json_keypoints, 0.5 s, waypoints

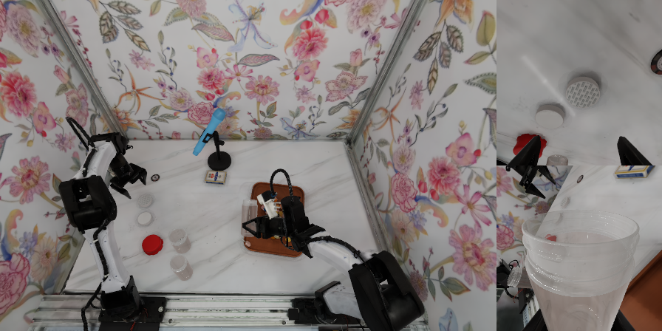R 243 -65 119, 29 85 -43, 51 -52 -68, 54. L 401 385 97, -7 -10 -99, 86 -50 -1, 74. Camera -130 -66 898, 63 1 -78, 1 -100 -1
{"right": {"points": [207.9, -167.7, 171.3, 224.1, -46.2, 144.5, 261.7, -84.7, 94.0]}, "left": {"points": [409.0, 396.2, 216.4, 441.6, 361.0, 96.8, 360.2, 408.3, 97.7]}}

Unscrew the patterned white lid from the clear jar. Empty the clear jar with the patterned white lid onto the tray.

{"right": {"points": [209.4, -43.7, 111.4, 281.7, 55.0, 91.0, 318.2, 5.5, 77.8]}, "left": {"points": [409.0, 396.2, 216.4, 441.7, 360.9, 96.8, 360.1, 408.3, 97.8]}}
